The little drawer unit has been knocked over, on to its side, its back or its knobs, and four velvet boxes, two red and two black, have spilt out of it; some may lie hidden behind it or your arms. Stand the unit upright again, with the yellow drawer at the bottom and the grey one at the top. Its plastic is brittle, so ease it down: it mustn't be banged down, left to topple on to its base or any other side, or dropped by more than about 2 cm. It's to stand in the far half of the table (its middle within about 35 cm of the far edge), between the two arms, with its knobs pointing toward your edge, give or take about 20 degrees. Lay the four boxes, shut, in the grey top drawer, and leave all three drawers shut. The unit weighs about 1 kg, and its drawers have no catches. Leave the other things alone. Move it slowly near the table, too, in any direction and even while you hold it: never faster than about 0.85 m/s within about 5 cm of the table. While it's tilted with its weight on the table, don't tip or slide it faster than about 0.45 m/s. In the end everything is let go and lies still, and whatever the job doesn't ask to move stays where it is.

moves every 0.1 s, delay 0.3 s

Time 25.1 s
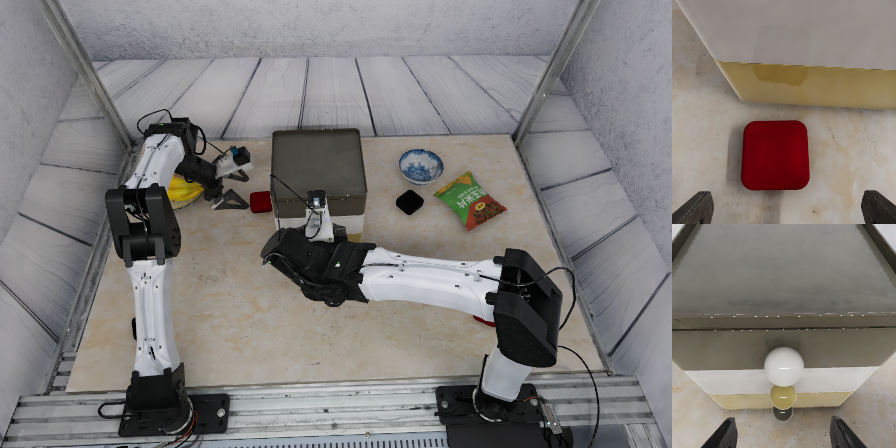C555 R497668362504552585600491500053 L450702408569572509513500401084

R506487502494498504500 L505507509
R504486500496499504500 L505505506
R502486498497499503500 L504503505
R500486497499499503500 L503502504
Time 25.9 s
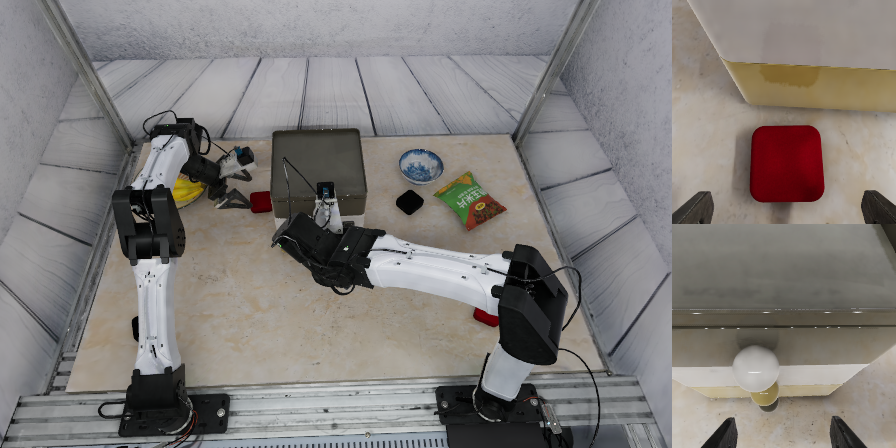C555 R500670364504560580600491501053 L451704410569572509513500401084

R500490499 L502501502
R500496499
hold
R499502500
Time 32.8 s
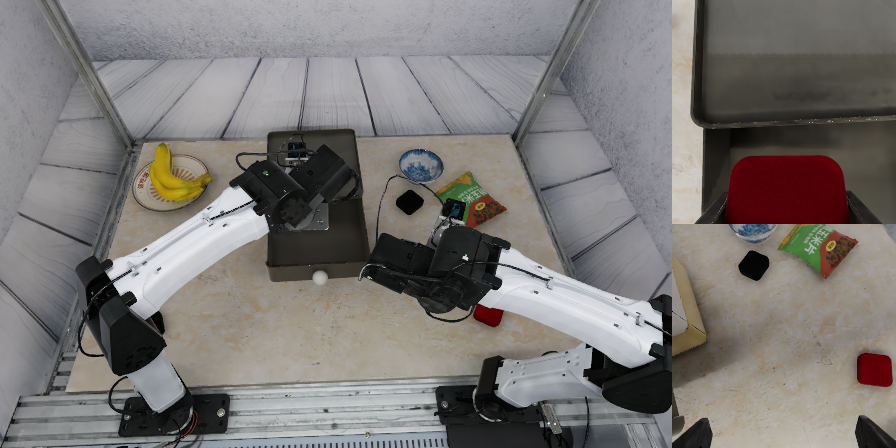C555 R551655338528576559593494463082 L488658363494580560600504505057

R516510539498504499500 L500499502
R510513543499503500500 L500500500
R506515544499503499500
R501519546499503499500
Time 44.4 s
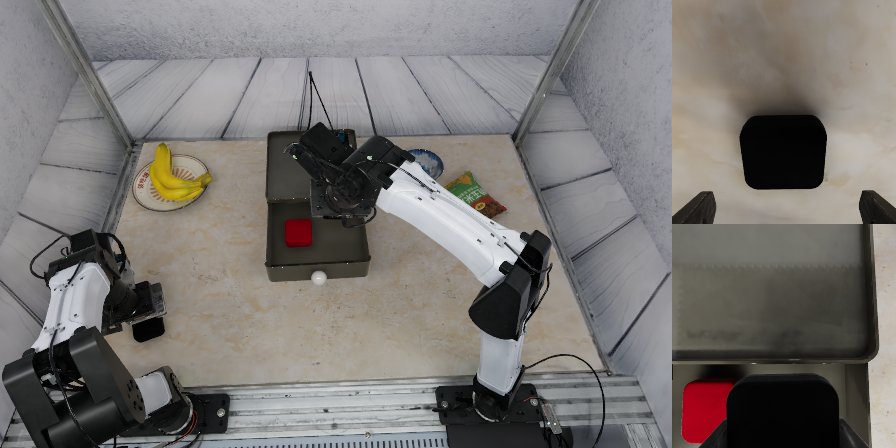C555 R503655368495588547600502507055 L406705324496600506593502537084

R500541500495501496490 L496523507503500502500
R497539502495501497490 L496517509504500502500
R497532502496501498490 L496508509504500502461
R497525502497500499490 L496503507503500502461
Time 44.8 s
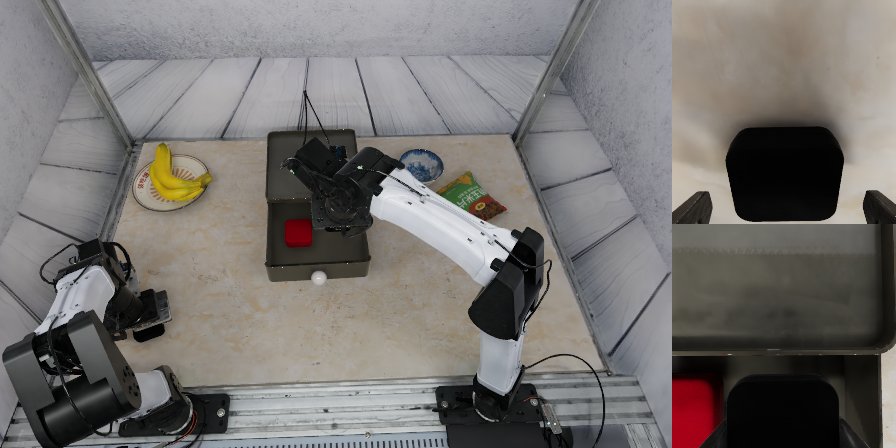C555 R505666367502591542600495507055 L406714323498600502593501537086

R499515501 L498501505502500502480
R499509501 L499501503501500501488
R499507500499500501514 L500486501501500501488
R500507500499500500511 L501471500501500501488
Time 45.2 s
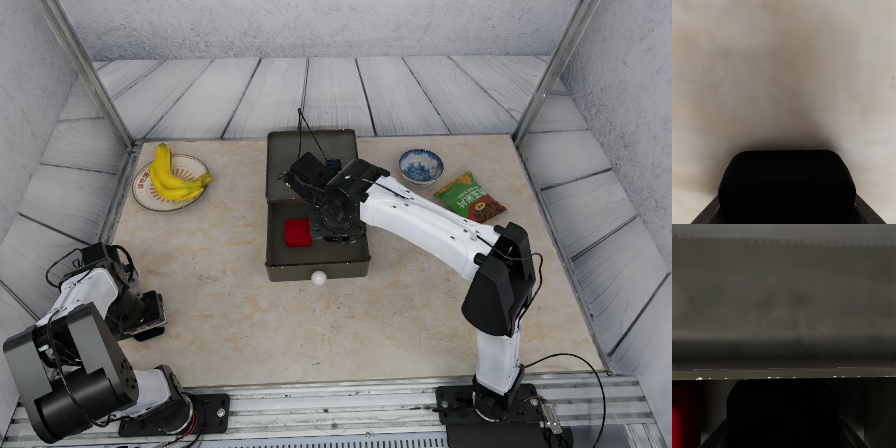C555 R504673367505592540599492507055 L405716325496600505593502537060

R501507500498500500508 L501471501
R501492499500500502500 L510459505502501500490
R501477499502500504500 L521452504501502499490
R501457499505500506500 L535447508502504497490
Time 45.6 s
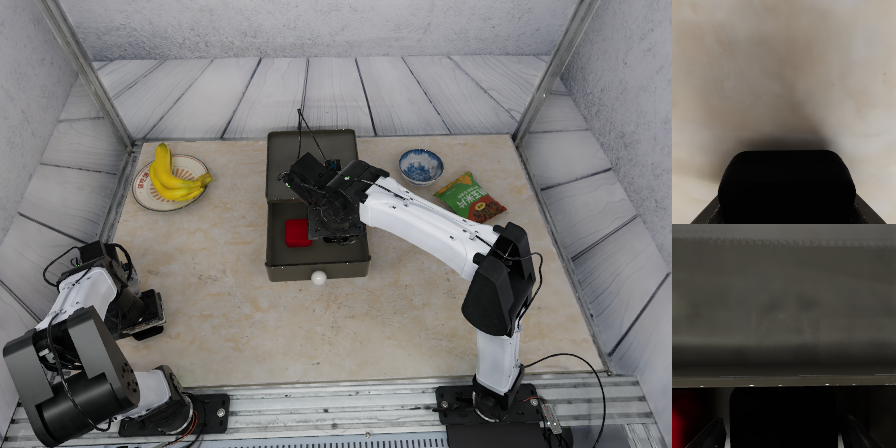C555 R504674367504591540599493507066 L405712325496600506593502537060

R501437500508500509500 L544447510503504497490
R515433497507503509500 L550452508502503495490
R532437492504506507500 L551455507501501495490
R545458486500508504518 L544459506501499495490
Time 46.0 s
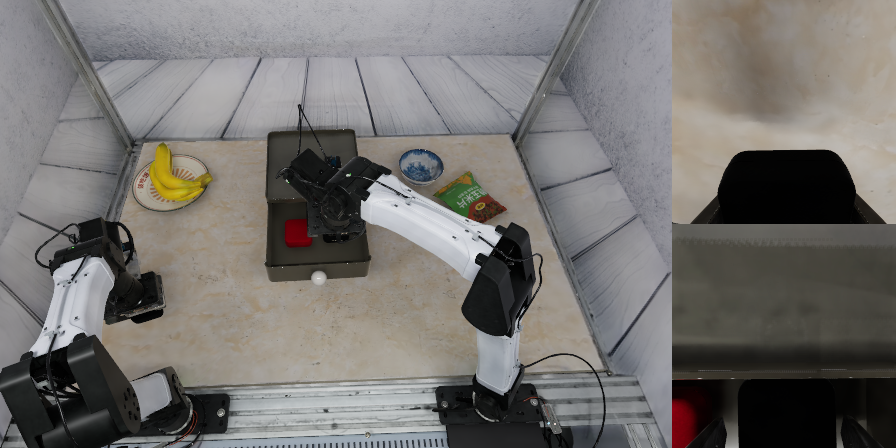C555 R502667368500591543600496507066 L413696330496599512595500530060

R551476485497509502518 L538462505501498496490
R550491483494509501510 L532468504500497497490
R547503482493508500500 L531470505500498497490
R544508482493508500500 L532469506501499498490
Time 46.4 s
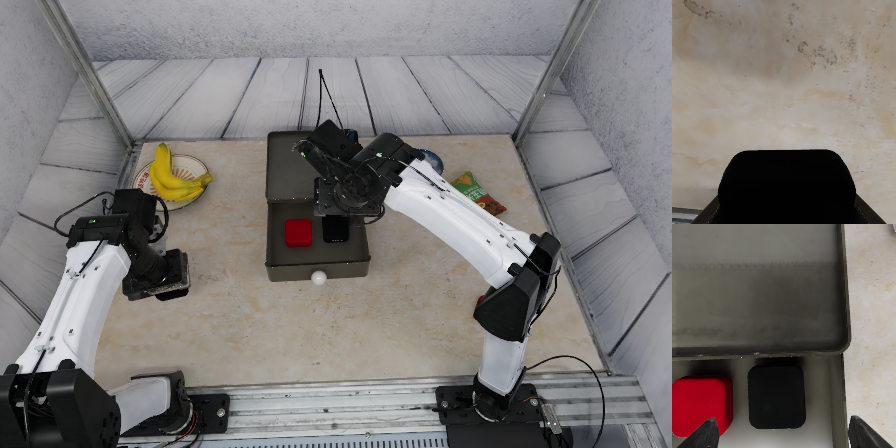C555 R511652367497589546600503501083 L428683335501599516597495523060

R542510481494507501500 L531469507502499498490
R539510481495507502500 L532469507503500498490
R538511482496507503500 L532470507502500498490
R534511485497507503500 L532471507502500498490
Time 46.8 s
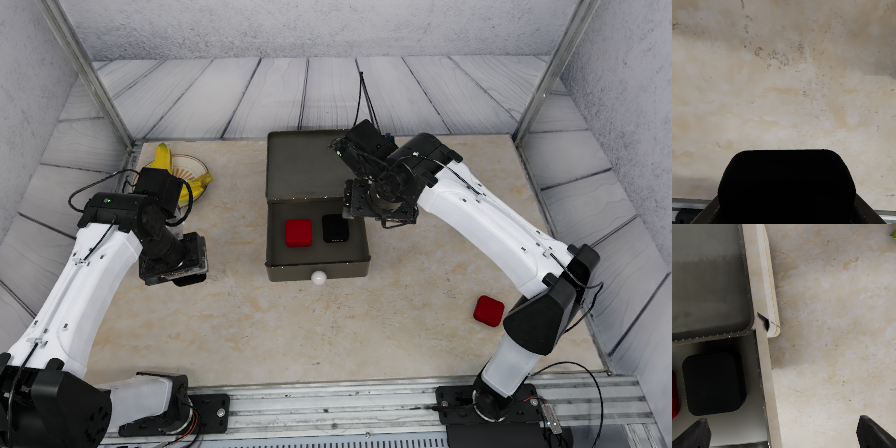C555 R526656363504592539600499492083 L439673338505598517598492520060

R532514486497506503500 L534473507503500498490
R530516486498506503500 L535475506503500498490
R530518486498505503500 L534476506503500499490
R529517486498505503500 L535478506503500499490
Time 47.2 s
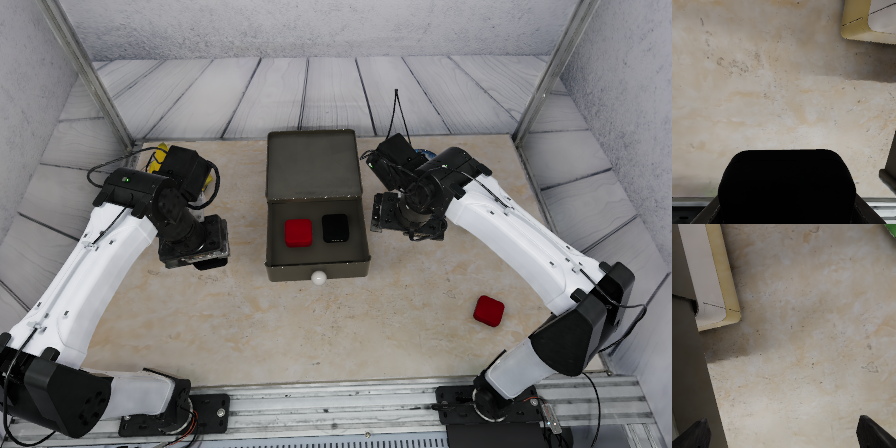C555 R539662358507594532599498484083 L451665342509598519598488515060

R528517487499504503500 L537481505504499499490
R527518487499504503500 L537483504504500499490
R528520487498503503500 L538486504504500499490
R528520488498503503500 L539488505505499499490
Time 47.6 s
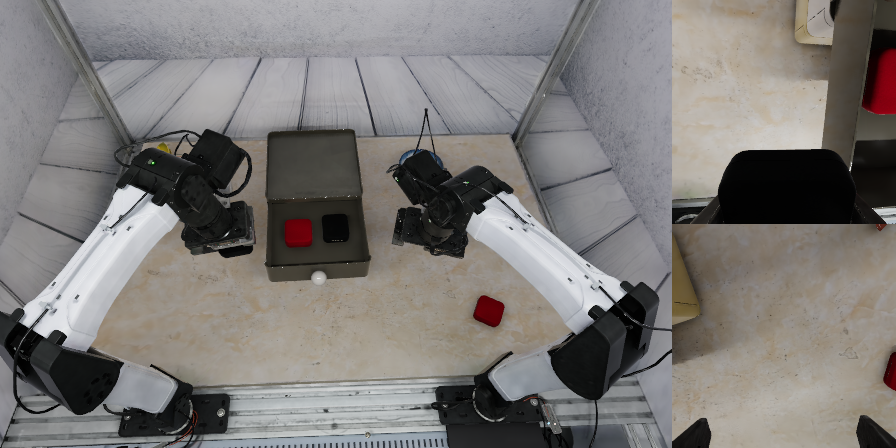C555 R550670354509596527597497476083 L464659344512597521598485510060

R527520488498503502500 L539491504505499499490
R527521487499502502500 L537493503505499499490
R527521486499502502500 L534494504505499499490
R526520487499502502500 L531494505506498498490
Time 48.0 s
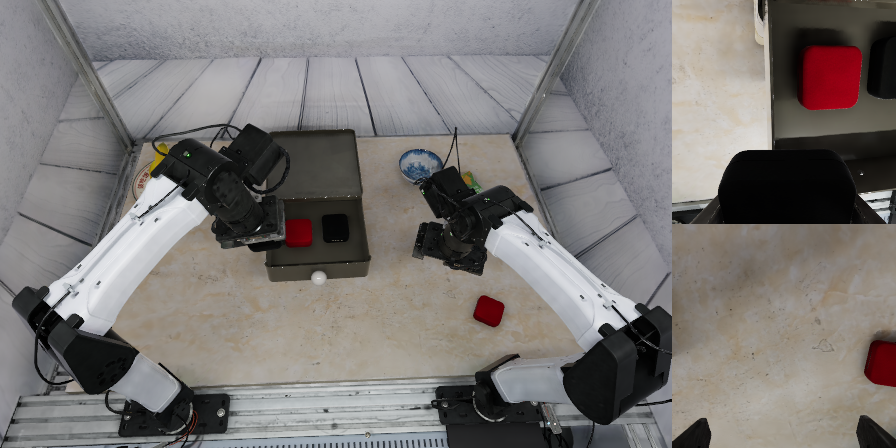C555 R560677350510597522595497470083 L476656344515597522598484506060

R526520488498502501500 L520494506506498498490
R527522488498502501500 L511493506505497499490
R526522488498501501500 L504492507505497499490
R526521488499501502500 L503493506505498499490
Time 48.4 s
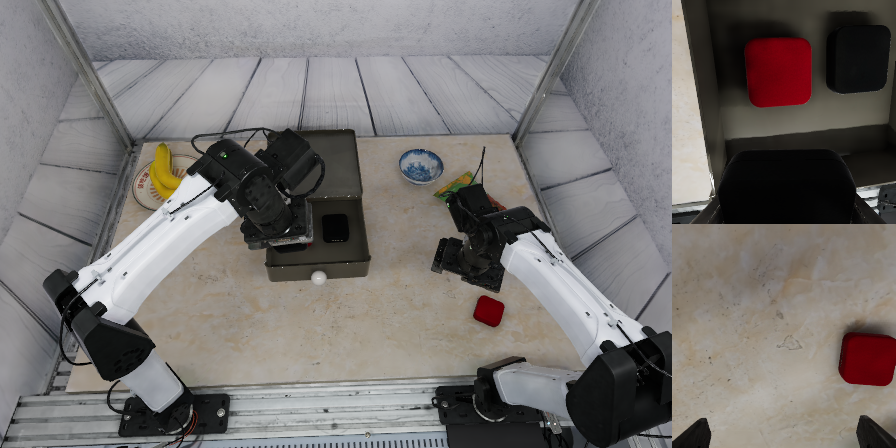C555 R571687345512598517593496463083 L487657344515596522599483503060

R523519490499500502500 L502494505504498500490
R521517491500500501500 L502495505504498500490
R516514493500499501500 L502495505504499499490
R509507497 L502496503
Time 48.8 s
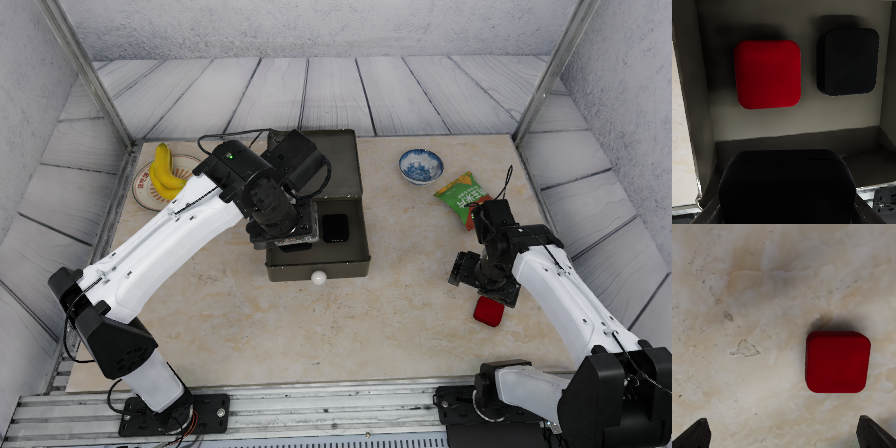C555 R582695341512599511590494457083 L487656344515596524598483505060

R507505498 L502497501
R507505498501498501500 L501498500
R508507495
R506506496
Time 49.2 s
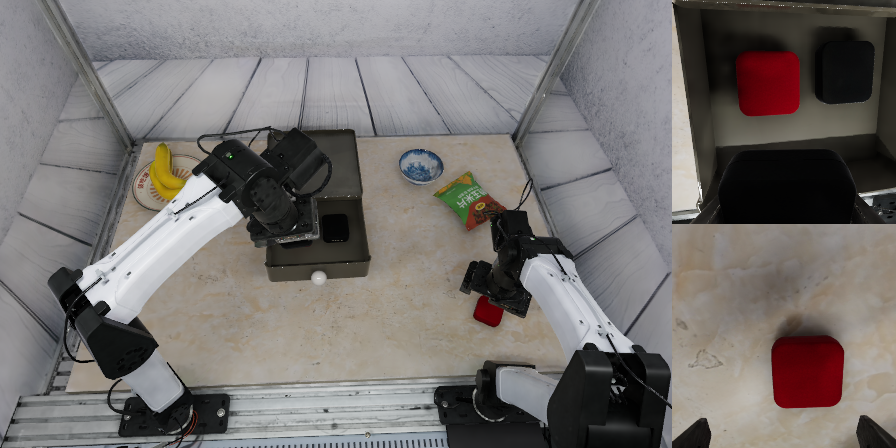C555 R587699339512599510589494455083 L488656346515595527598483505060

R505505496500499501500
R505504497
R505505496
R505506496500499501500
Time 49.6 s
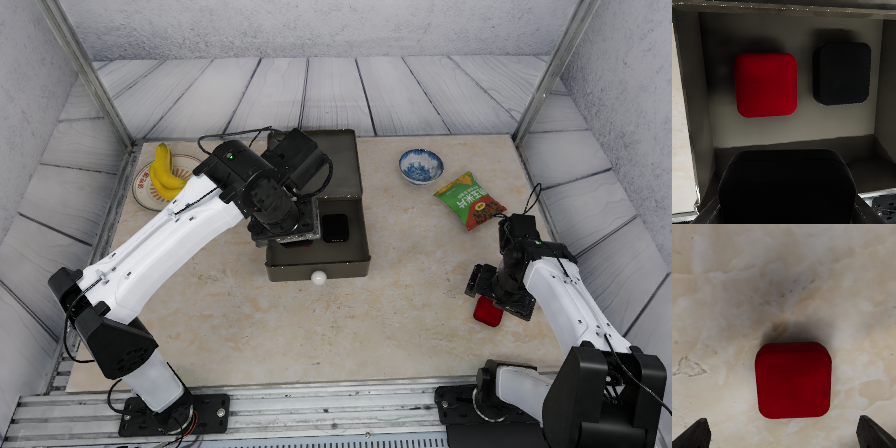C555 R590701338513599509589493454083 L488655346515595527598483505060

R502504496
R500501498
R498501499
R498501498
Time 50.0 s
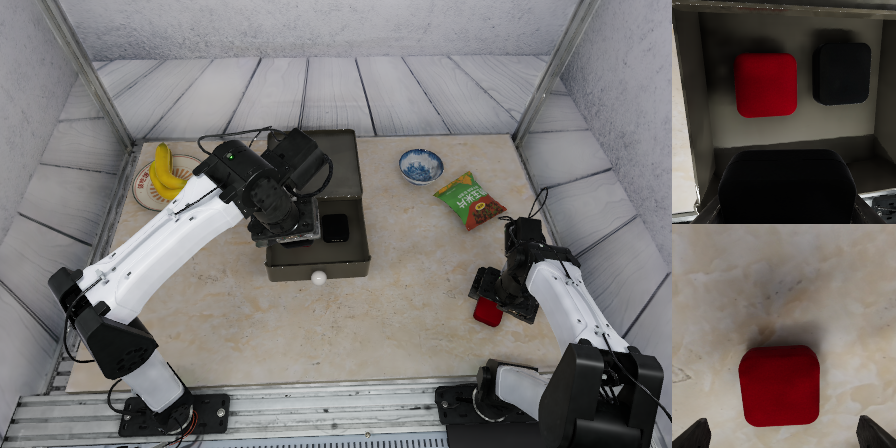C555 R592703337513599508588492454083 L488655346515595527598483505060

R498501498
R499500498
hold
hold
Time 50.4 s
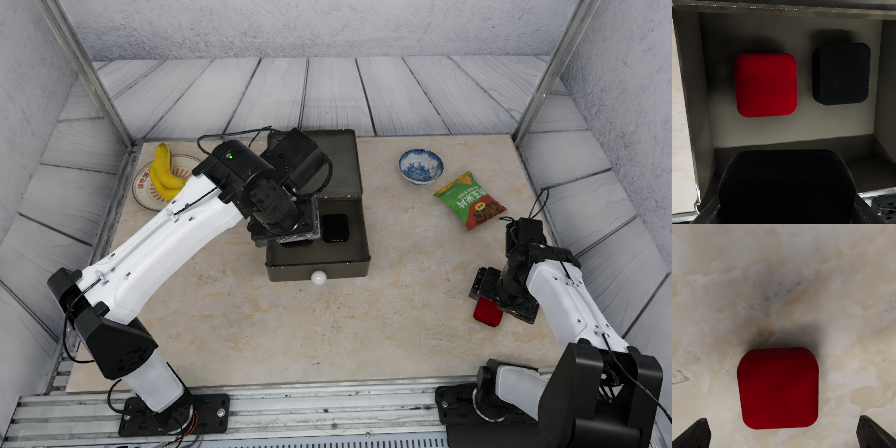C555 R592703337512599508589493454083 L488655346516595527598482505060

hold
hold
hold
R499510500499499500500 L498513496497500503490
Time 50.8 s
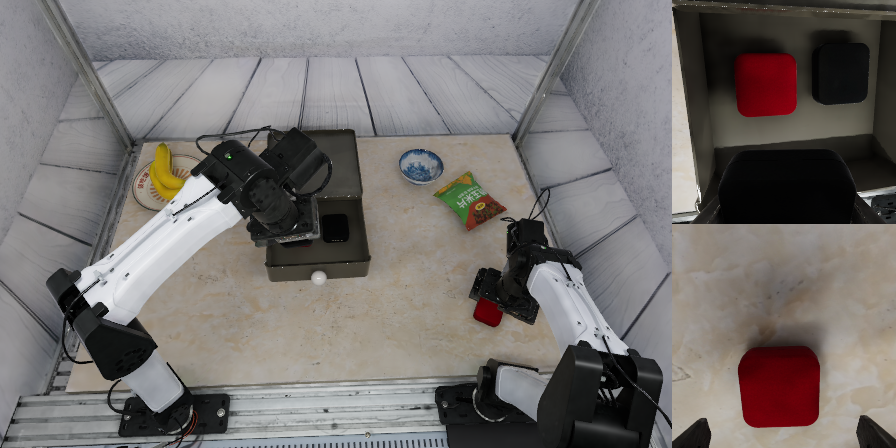C555 R591703337512599510589494455083 L488655346516595527598482505060

R498519502 L496525493495501505490
R499527503 L495539493491501509490
R501529507 L497545494489501510490
R502519509 L501533498492501507490
R502512511503499499500 L502538499490501509490
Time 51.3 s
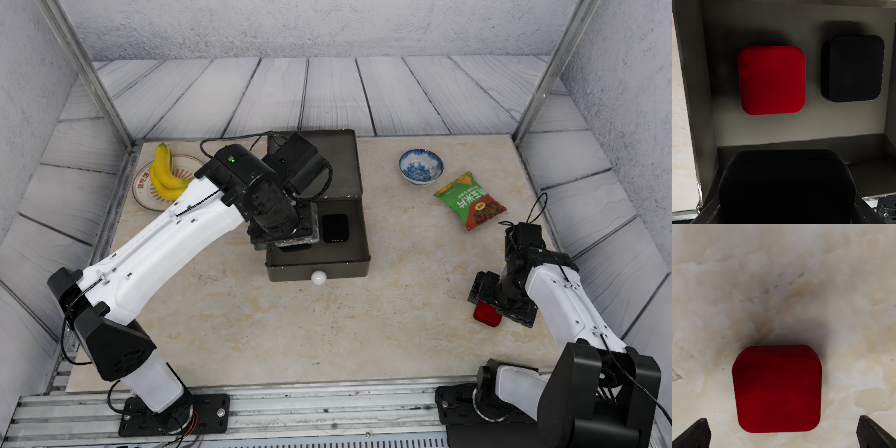C555 R591708335511599507589493455083 L486661344511597523599487506060

R502509511504499499500 L502542499489500510490
R501508508502499499460 L501540499489500510490
R500506505501499500460 L499536498490500509490
R500502505501499500480 L499522498493501506490
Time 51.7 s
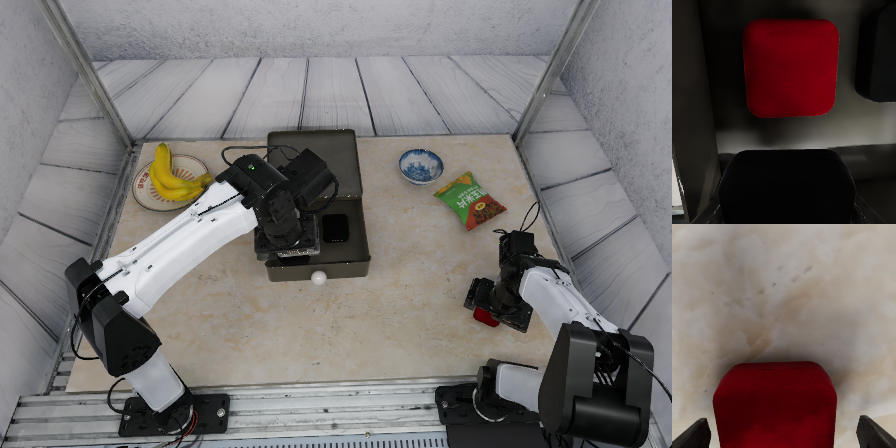C555 R591713337511599508589493456083 L486670344505599516600494506060

R500501504501500500488 L499514497495501504490
R499486503501499499488 L499510496496501503514
R498471502501499500488 L498510497496501503511
R499471502 L498510497496500503508
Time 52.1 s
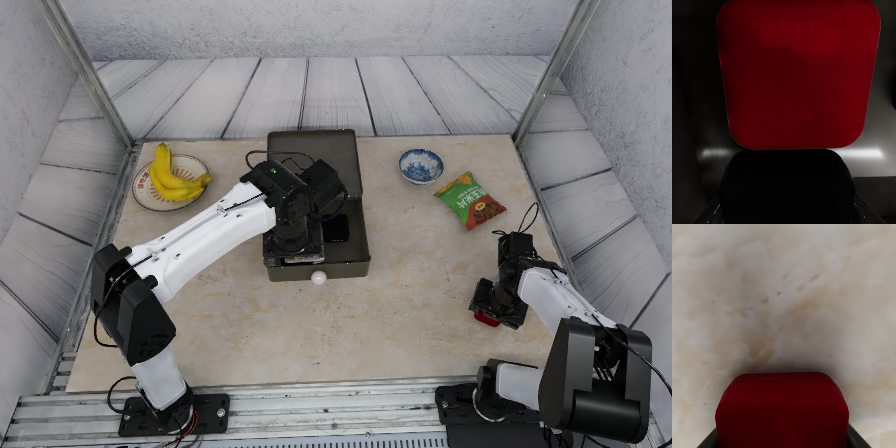C555 R591714337511599508590493456057 L487676344500599510600499507060

R489459504502498500490 L498497497499501500500
R478453501500497501490 L499483497503501497500
R464448504501495502490 L499463498509500492500
R457449506502496502490 L499444499514500486500
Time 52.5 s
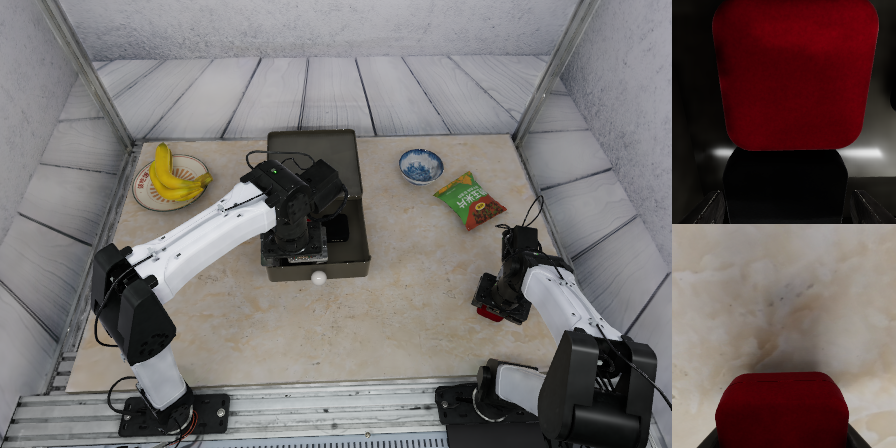C555 R591707339512599511590494457057 L487676344500600510600499506071

R453455505501496503490 L493436502518501485500
R453458504500498503490 L485440503519502486500
R460463505500500502490 L473464506516504494525
R465467505500501501490 L465484510513505500525
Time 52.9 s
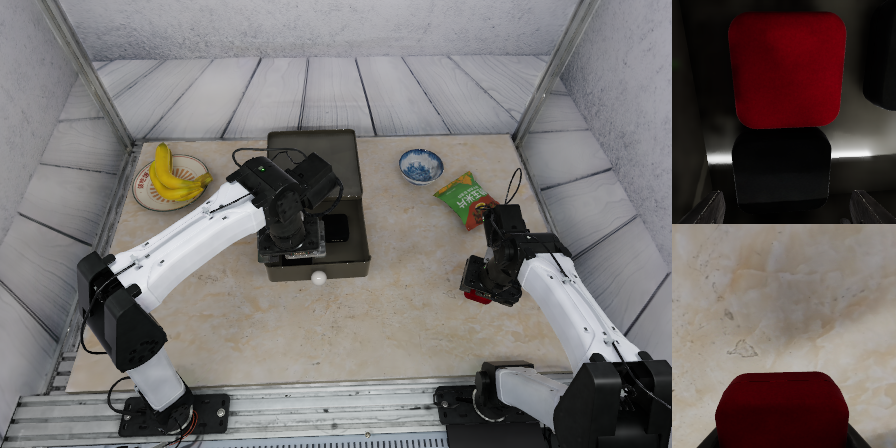C555 R576691342507598517595499470057 L487665344510597520599489505071

R472471505500501500490 L460498513511505505514
R473470507501501500490 L460501515511507506500
R473470508502500500490 L461497515513508505500
R472470508502500500490 L461495515514509505500
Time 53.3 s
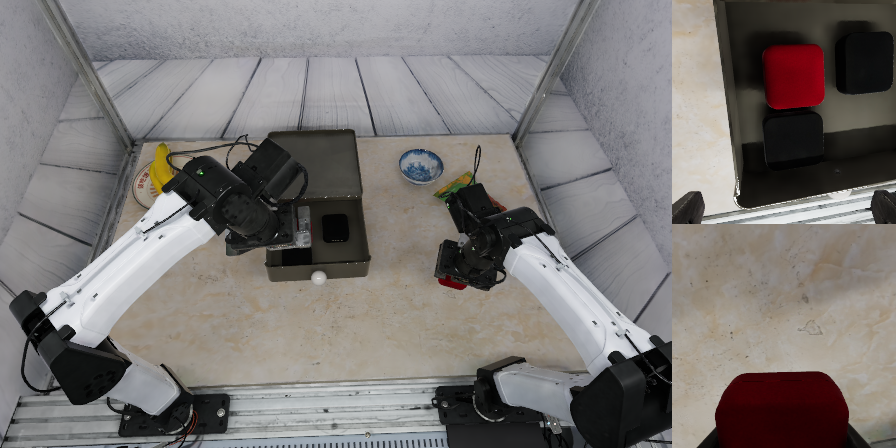C555 R561680344502598518597503476057 L477657344515594531599484500095

R471470508503499500490 L462494514514509505500
R471470509503499500490 L463496515514509505500
R471471509503499499490 L464498515513509505500
R470472509503498499490 L465503514513510505500
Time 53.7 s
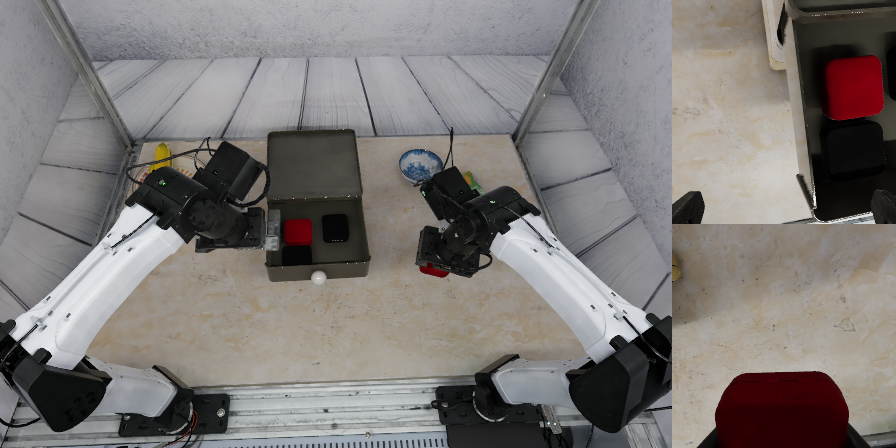C555 R552672346499598520598505481057 L465658346513592537599489494095

R469474509503498499490 L468506514513510504500
R470476509503498500490 L470508513512511504500
R468478508504497500490 L478508514512510502500
R465480508504497500490 L485509514511509502500
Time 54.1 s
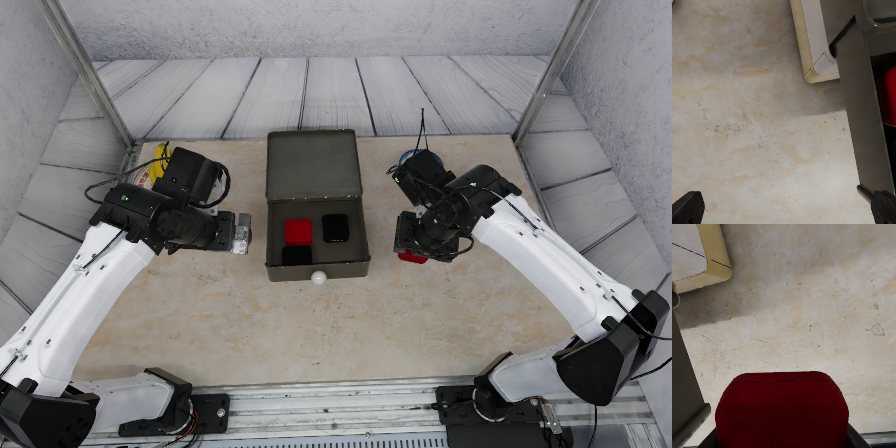C555 R538663349495597523599508488057 L450662348509589545599496487095

R464482507504496500490 L490510512510508501500
R462486508505496501490 L495503511509506500500
R465490507505496500490 L499496510508504499500
R468492506505497500490 L502491510507503498500
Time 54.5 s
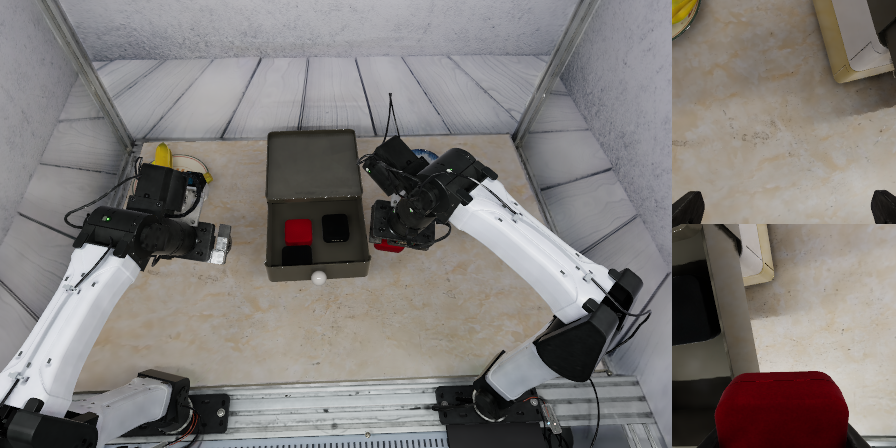C555 R525656350491596525599510496057 L442668349508587549598501481095

R472493507505498501490 L502492508506502498500
R478495506505499501490 L501493506505501498500
R481496506505500501490 L501494505504501499500
R482496507505500501490 L500495504503500499500
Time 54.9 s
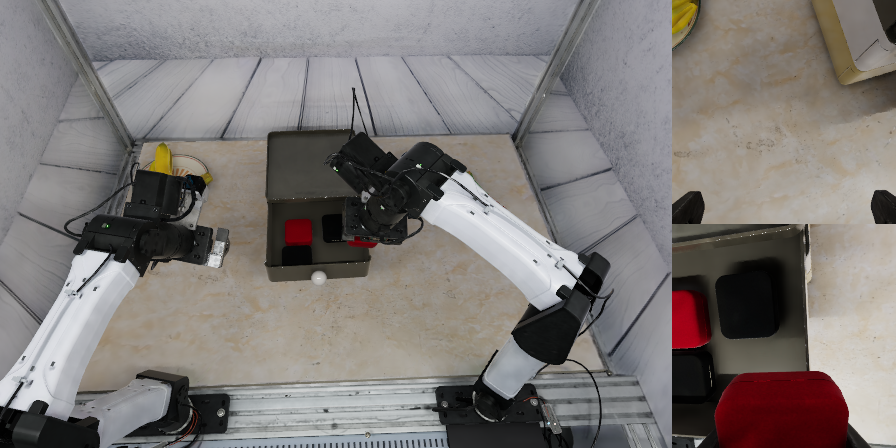C555 R514655350488596526599511504057 L441669350510585552598502478095

R483496508505500502490 L500497503
R485496508505501502490 L500498502
R486495508505501502490
R486495507504501502490
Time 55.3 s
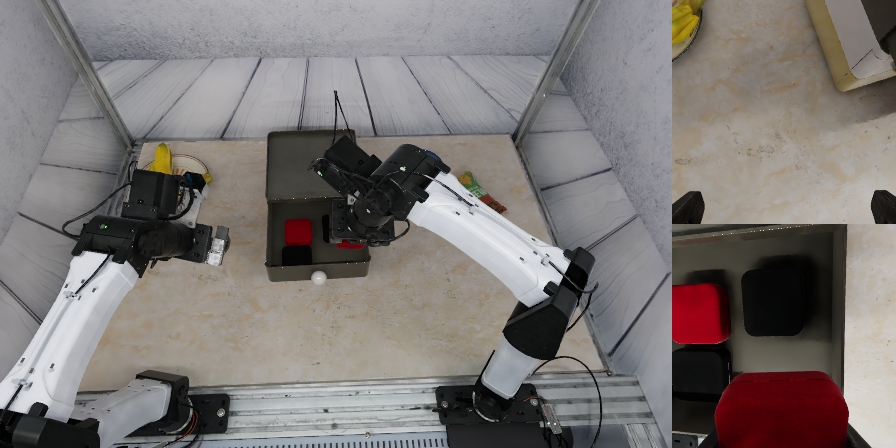C555 R510656350487596526599511507057 L442668351510584554597502478095

R485496508504500502490
R488496507504501502490
R491495507504501501490
R493494506504501501490
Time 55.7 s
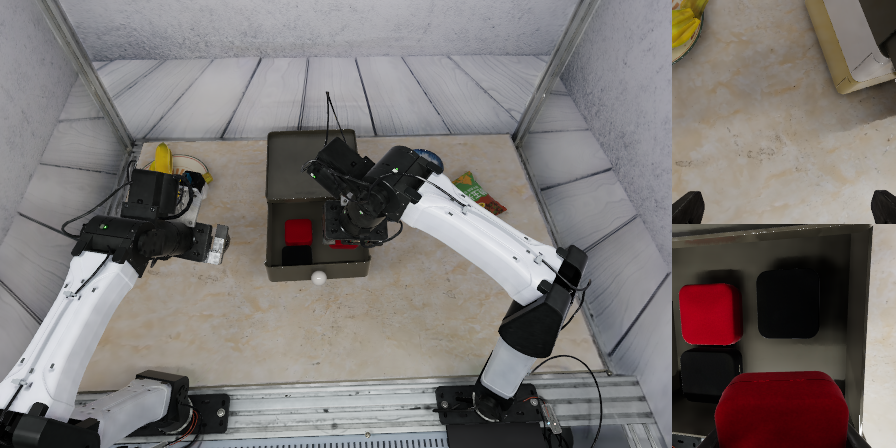C555 R507656350486595527599512508057 L442667352511583555597502478095

R494495506504502501490
R495495506504502501490
R495496506504502501490
R495496506503502501490
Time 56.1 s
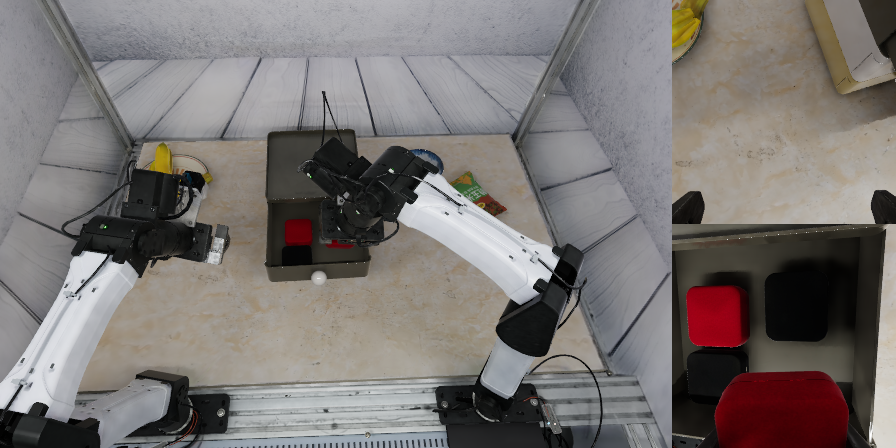C555 R506656350485595527599513509057 L442667352511583555597502478095

R497497505
R498498503
hold
hold
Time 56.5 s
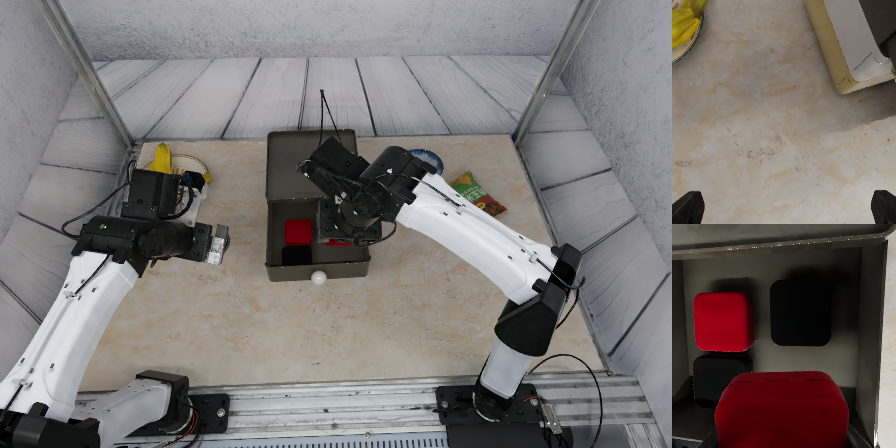C555 R504655351485594530599513508057 L442667352511583555597502478095

hold
hold
R503512495497499497490
R505523492495498493490
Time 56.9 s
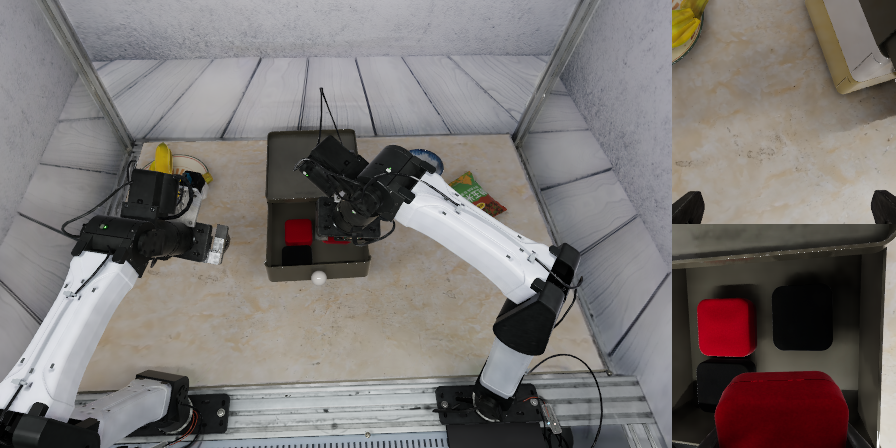C555 R504655352485594531599513508057 L442667352511583555597502478095

R506537492491498489490
R506547493488498486490
R506551494487499485490
R507550493487499485490
R509539492489499488490
R509528492491499491490
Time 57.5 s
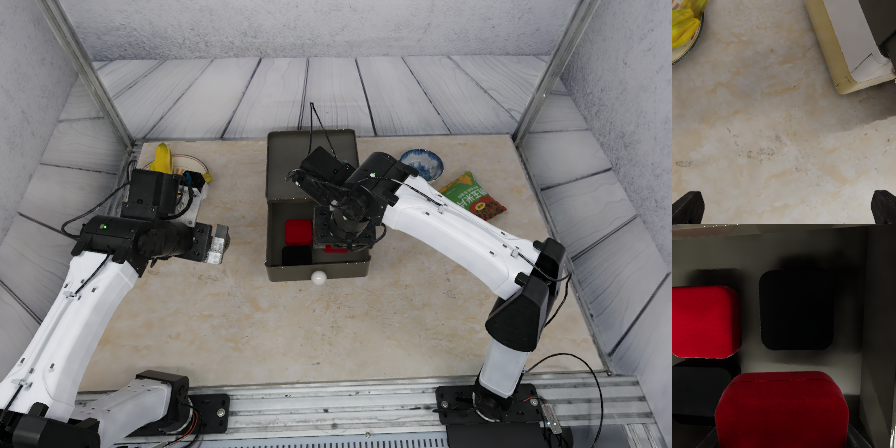C555 R504666351495597524600504508057 L442667352511583555597502478095

R509517492493499494490
R508511492494499496490
R509509492495499496514
R509508492495499496511
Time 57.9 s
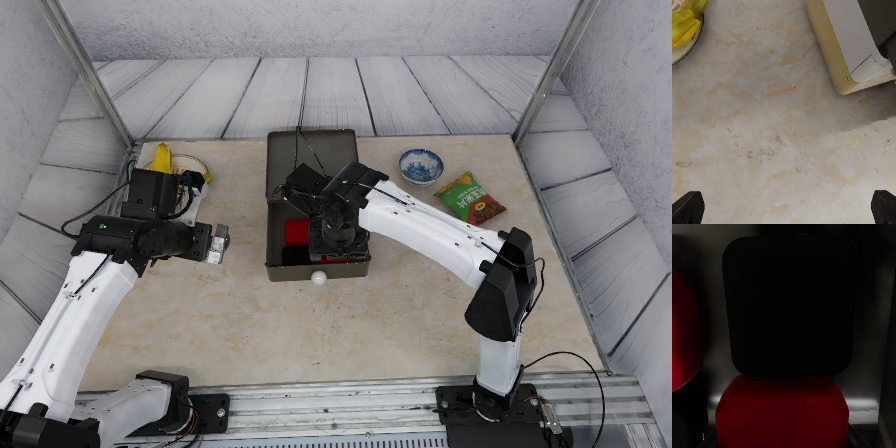C555 R504675351503598518600496508057 L442667352511583555597502478095

R509508492495499496508
R509508492495499496500
R507507493495499497500
R505505495496499498500
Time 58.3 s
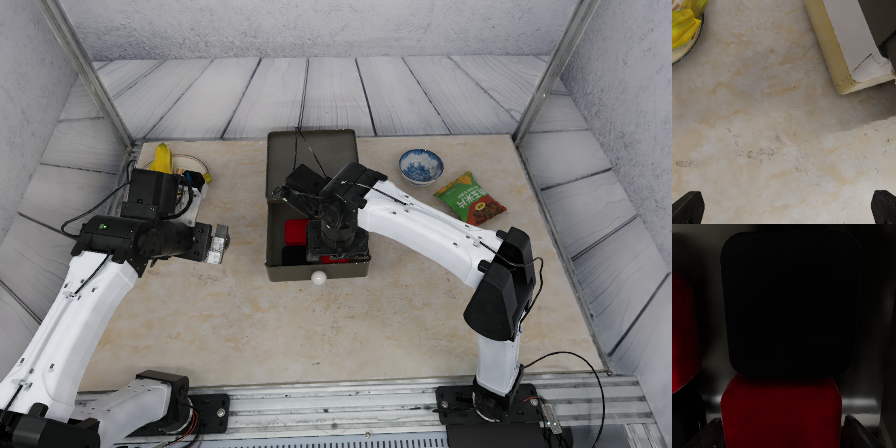C555 R504675351503598518600496508068 L442667352511583555597502478095

R502491497501499503500
R501479498504499506500
R501460499509500511500
R499441501514500516500
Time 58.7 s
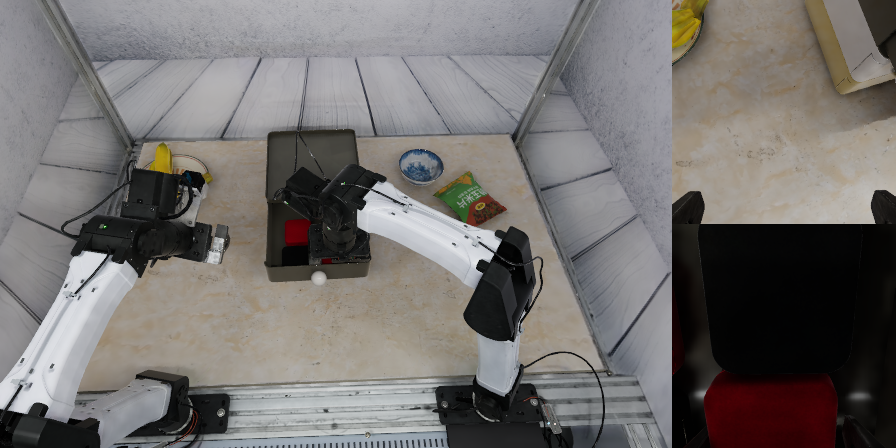C555 R505676350505599515599494508067 L442667352511583555597502478095

R499432495518500519500
R499432490520501518500
R498456479519501511460
R499482471517503504460
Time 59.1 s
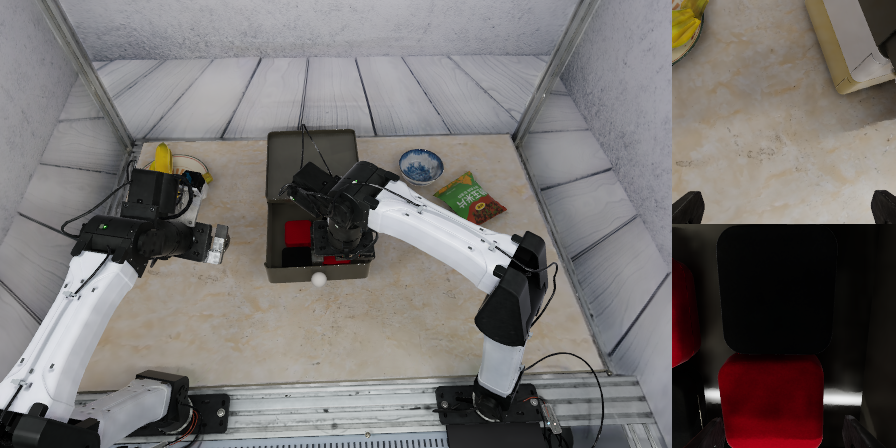C555 R506669349498598519600500509067 L442667352511583555597502478095

R500499476513505500460
R502509482514507497472
R503511486517508497484
R504507490517508499500
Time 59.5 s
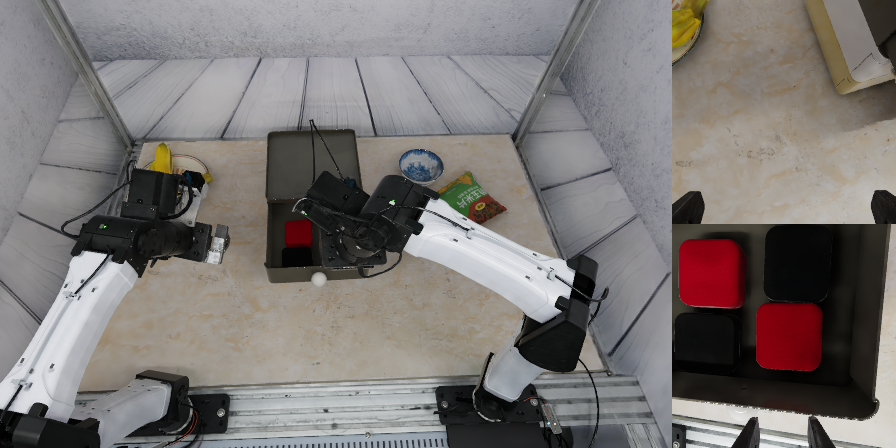C555 R506660336491594532599504515017 L442667352511583555597502478095

R503509500518508500500
R504513513520509500500
R502507527517508501500
R497495536513506504500
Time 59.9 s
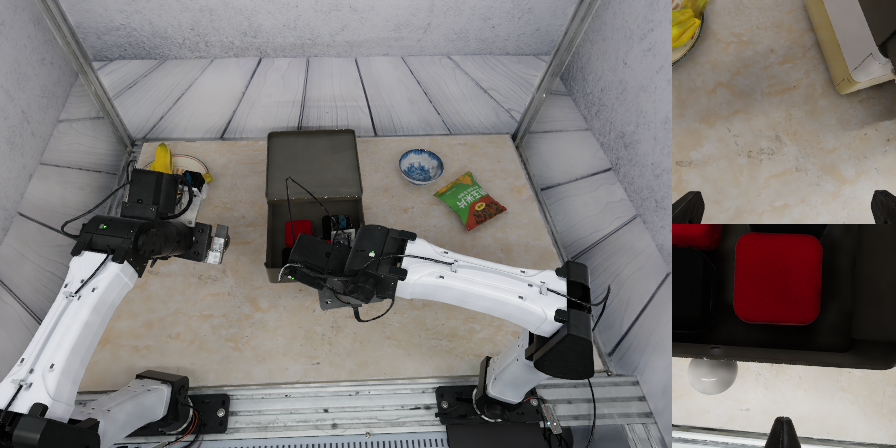C555 R508668329501591542599493514000 L442667352511583555597502478095

R491486546510504507500
R492487553508502505500
R490487540507500505500
R488486540507499505500
